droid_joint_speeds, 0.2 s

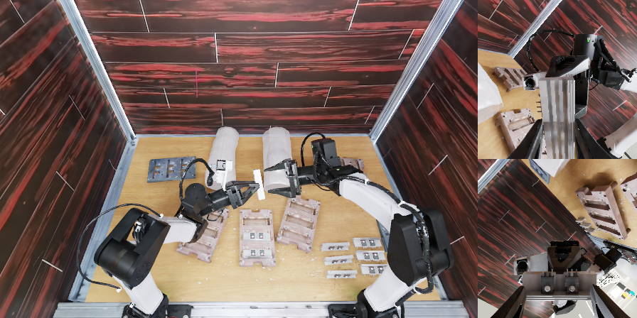R joints 18 96 70 -15 -64 95, 341 -40 225, 4 95 -30, -71 -18 -68, 62. L joints -27 96 35 69 41 -51, 322 14 223, 36 -93 10, -67 -18 72, 28. Camera -111 57 890, 63 0 -78, 0 -100 -1

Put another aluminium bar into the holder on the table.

[0.11, -0.04, -0.09, 0.17, 0.09, 0.14, 0.30, 0.00, -0.01, 0.00, 0.00, 0.01, 0.01, 1.00]
